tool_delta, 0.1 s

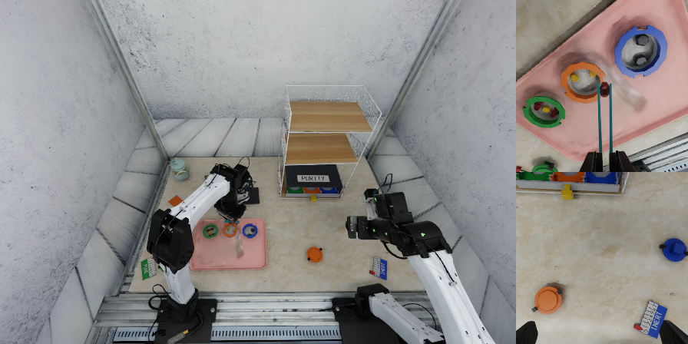R 341 653 338, 0 84 55, 100 0 0, 93. L -105 749 411, -3 100 -8, 84 -2 -55, 14. Camera 890, 0 75 66, 100 0 0

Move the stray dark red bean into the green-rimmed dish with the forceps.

R500500500500500500500 L477471512503495513496
